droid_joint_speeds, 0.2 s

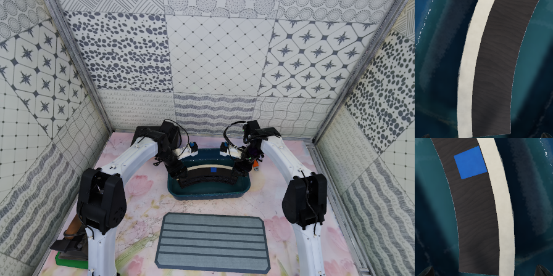R joints 16 133 126 -71 -19 -55, 464 -106 102, 7 37 -93, 96 -29 -4, 79. L joints -16 119 105 -59 15 42, 439 131 111, 17 -35 -92, -87 -49 3, 78. Camera -55 14 820, 69 1 -72, 4 -100 2

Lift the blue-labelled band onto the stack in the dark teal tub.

[-0.12, -0.30, -0.34, 0.02, -0.03, -0.11, 0.16, 0.14, -0.24, -0.19, -0.05, 0.03, 0.13, 0.16]
